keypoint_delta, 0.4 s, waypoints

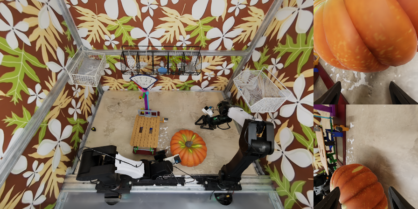R 287 768 438, -74 67 6, 67 74 7, 74. L 70 825 254, 48 61 63, 39 49 -78, 74. Camera 881, 0 78 63, 100 0 0

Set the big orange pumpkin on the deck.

R532518472497489534488496460 L500500500502502497498497504
